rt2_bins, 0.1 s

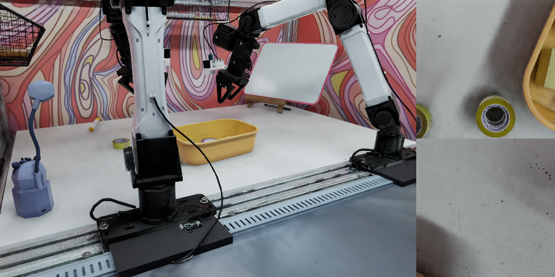R 411 -65 118, 30 17 -94, 50 -87 0, 58. L 350 206 158, 23 -36 -90, -86 -51 -2, 73. Camera -461 437 320, 85 -42 -32, -45 -89 0

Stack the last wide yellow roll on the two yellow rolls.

0 128 128 128 128 128 128 99 135 130 118 133 133 149 51
